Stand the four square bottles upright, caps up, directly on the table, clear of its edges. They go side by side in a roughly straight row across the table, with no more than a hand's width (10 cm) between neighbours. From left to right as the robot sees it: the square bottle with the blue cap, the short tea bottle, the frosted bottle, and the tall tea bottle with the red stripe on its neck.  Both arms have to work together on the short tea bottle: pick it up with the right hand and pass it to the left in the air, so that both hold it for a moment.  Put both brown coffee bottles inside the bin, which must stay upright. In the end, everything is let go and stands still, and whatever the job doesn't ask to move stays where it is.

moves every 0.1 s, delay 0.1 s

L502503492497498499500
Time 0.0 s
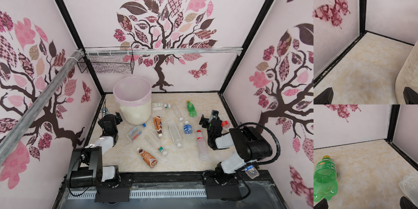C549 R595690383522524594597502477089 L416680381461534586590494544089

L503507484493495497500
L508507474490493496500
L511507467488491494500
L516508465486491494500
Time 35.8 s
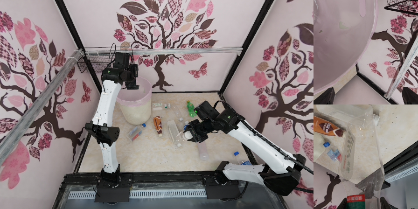C549 R539658327451587511540533414038 L471621407530562572500424565086

R517511483473514501500
R514519488474513501500
R512529492475513501500
R509536491479509500500
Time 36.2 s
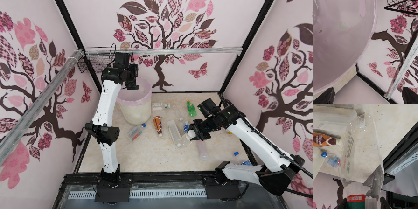C549 R544661328450587502525517405038 L471621407530562572500424565086

R505533490485505500500
R501525491491502501500
R501520491493501501500
R501517491493501501500
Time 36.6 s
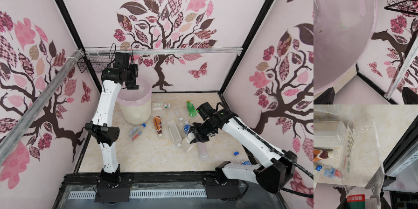C549 R545671328451587496519507402038 L471621407530562572500424565086

R502515489493501501500
R502513488493501500500
R503513488493501500500
R503512487493501500500
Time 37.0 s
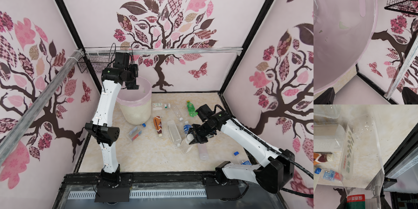C549 R545675329450587496519506402038 L471621407530562572500424565086

R504512487493501500500
R504511486493501500500
R504507487493501500500
R503504487494501500500
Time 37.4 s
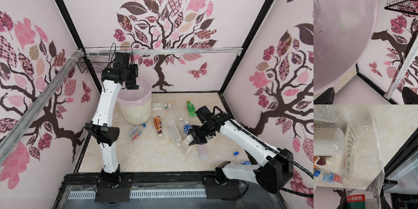C549 R545678329450587496519506402038 L471621407530562572500424565086

R503502487494501500500
R504502486493501500500
R504503485493500500500
R504503485493500499500
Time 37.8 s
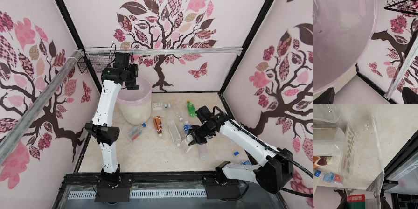C549 R545678329450586496518506402038 L471621407530562572500424565086

R504502486494500499500
R504501489495500499500
R503500492496500500500
R502501495
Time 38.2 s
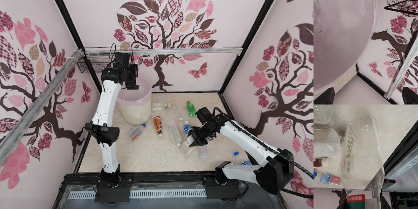C549 R545679326450586493518502402038 L471621407530562572500424565086

R501501498
hold
hold
hold
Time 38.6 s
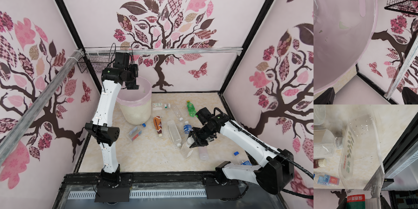C549 R546679325450586491518500402038 L471621407530562572500424565086

hold
R500500501501500500528 L503499490501502505495
R500500501501500500528 L506498481501503510495
R504491500500499499517 L513498469501506515494
R509482498 L516494460502509518500
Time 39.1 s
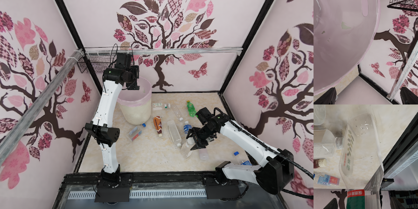C549 R546679325450586491518500402065 L473622405528564572504425566081

R510478498 L511494463502508516500
R514471501502497499500 L510500464501509517500
R518466502503496498500 L512508465500509519500
R517469502503495498500 L510512471499508518500
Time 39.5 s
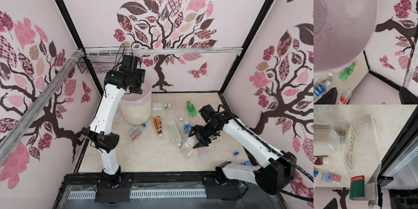C549 R549672326450586492517501402065 L480619394526566571521425563078

R519477504506492496500 L513516471499509518500
R522486505508489494500 L511519471499509519500
R520491506508490494500 L506518475499508517500
R519492511512489494500 L508519476500509517500
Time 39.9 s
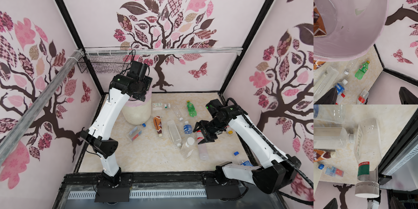C549 R554664328451587496522508403065 L486625384522571566539431561078

R517495514514488493500 L508523476500509518500
R515495515513489494500 L507522480501508517500
R513496517513490494500 L510522481502509516500
R512496518513490494500 L509524482502509517500
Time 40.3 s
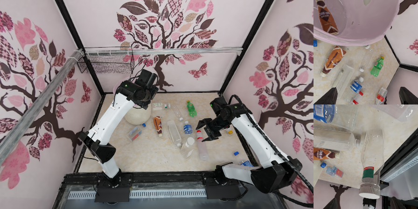C549 R559663331454589501531517406065 L491632376517576562555440558078

R511497516512491494500 L507523484502508515500
R509497516511493495500 L508525483502508516500
R508497517510494496500 L508527483502508516500
R507497517510495496500 L507526483502508516500
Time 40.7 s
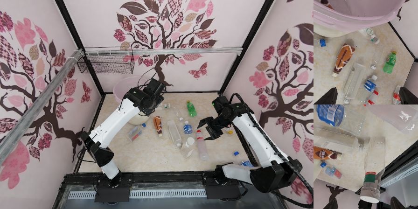C549 R562663333456590505538523410065 L496641369512579560569450552078

R505496515508496497500 L507529483502509516500
R503497512507497497500 L506530484503509516500
R503496511505498497500 L505530484503509516500
R502497510505499498500 L506530484503509516500
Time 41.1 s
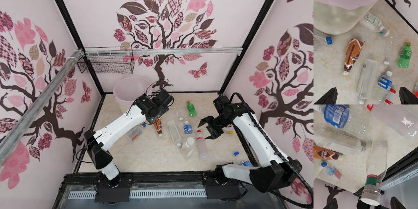C549 R563663335457590507541526412065 L500652363507581558580461545078

R502497510505499498500 L505531485503509516500
R502498508504500498500 L504532485502509516500
R501498506 L504536486502509516500
R501499504 L504539487502509517500
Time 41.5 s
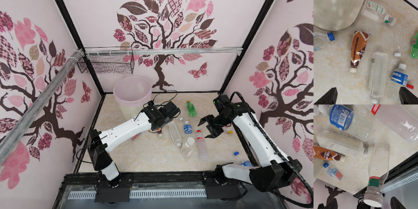C549 R563662337458590509542528414065 L505662356503582558589472536078

L505543487501509518500
L505546488501509518500
L504547489501509518500
L500540492501507516500
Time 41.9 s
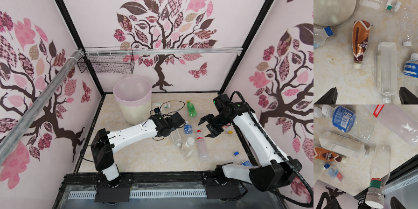C549 R563662337459591510542529414065 L509673351499582558595483526078

L498535496501506513500
L496531499501505512500
L494529499501505511500
L494527500501504510500
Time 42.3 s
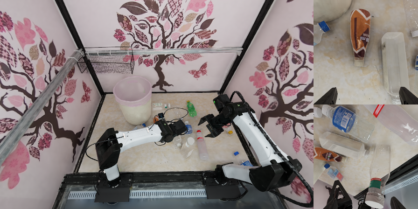C549 R563662337459591510542529414065 L511682349496582558597490521078

L492525501501503509500
L491522503501502509500
L491520503501502509500
L489519503500501509500
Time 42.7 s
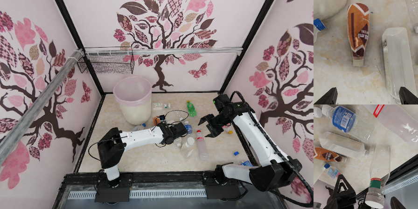C549 R563662337459591510542529414065 L512687350496581558598492518078

L488518503500501508500
L486519503500500508500
L486518504500500508500
L486516503500500508500
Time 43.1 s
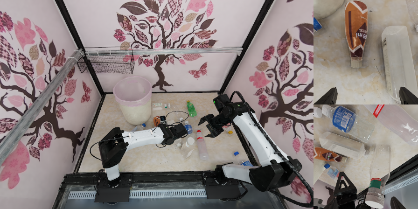C549 R563662337459591510542529414065 L512689350496581559598492517078

L486514502500500508500
L486512501500500508500
L486512500499500508500
L486511500499500509500
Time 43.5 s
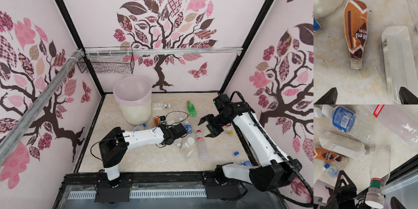C549 R563662337459591510542529414065 L512690351497581559598492517078

L486511500499500509500
L487510500500500508500
L489507499500500506500
L493503500500500503500
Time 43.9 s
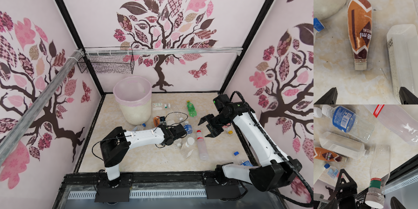C549 R563662337459591510542529414065 L510693351492581558599497517078

L497500500
hold
hold
hold
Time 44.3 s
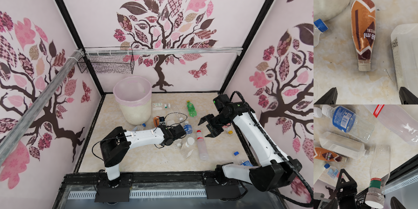C549 R563662337459591511542529414065 L508693351491580559599499517078

hold
L500509505
L499518510501500498500
L497530516
L498534518
L503525515501501497500
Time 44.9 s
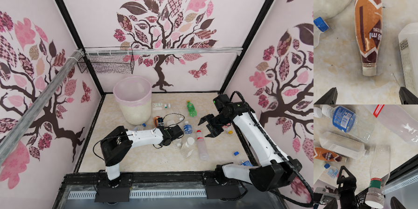C549 R563662337459591511542529414065 L505700353488580558598501518078

L509520514501501496500
L511516513501502495500
L509516511501501496500
L506516509500501497500
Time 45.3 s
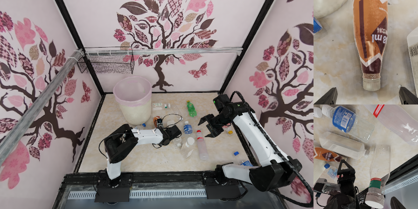C549 R563662337459591510542529414065 L504707357488580559598502518078

L508514507500501496500
L507512507500501496500
L507510506499501496500
L506510505499501497500
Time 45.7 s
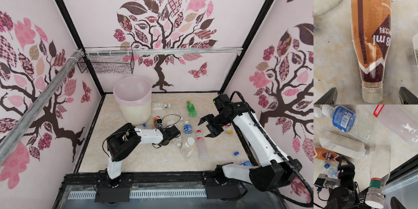C549 R563662337459591510542529414065 L504711359488580559598501518078

L506510504499501497500
L506511504499501497500
L505510503499501497500
L506507502499501497495
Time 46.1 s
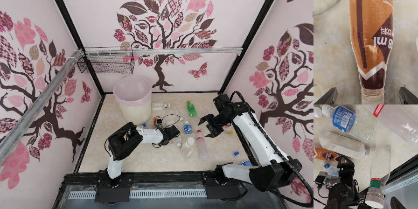C549 R563662337459591510542529414065 L504713360488579560598502518078

L507505501499501497495
L507504501498501497490
L507504500498501497490
L507503500498501497490
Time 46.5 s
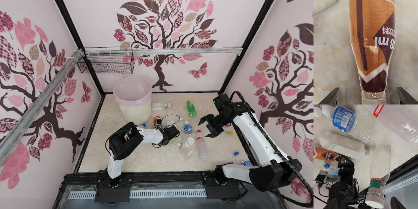C549 R563662337459591510542529414065 L503714361487579559598502518066

L507502500499501496490
L506501501499501497490
L504500501499500498490
L502500500500500499490
